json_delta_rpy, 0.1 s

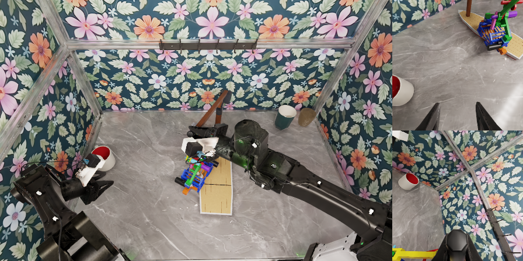R 300 77 389, 59 80 -15, 51 -22 83, 18. L 248 368 208, 58 -58 -58, -71 -70 -1, 45. Camera -107 72 900, 63 -1 -78, -1 -100 0

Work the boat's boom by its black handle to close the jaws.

{"right": {"position": {"x": -3.0, "y": -9.3, "z": -0.4}, "rotation": {"roll": 0.0, "pitch": -0.3, "yaw": 2.0}, "grip": 0.05}, "left": {"grip": 0.48}}
